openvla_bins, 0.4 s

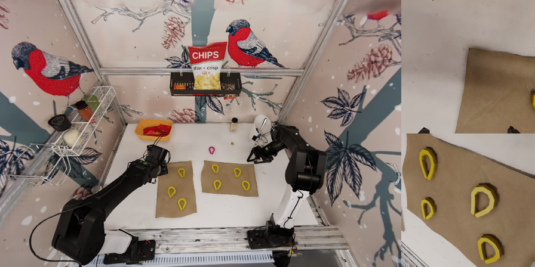R 277 148 866, -59 59 55, 79 26 56, 55. L -223 178 821, -17 17 97, 96 -20 20, 56. Camera 858, 2 -67 -74

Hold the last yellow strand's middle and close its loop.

done
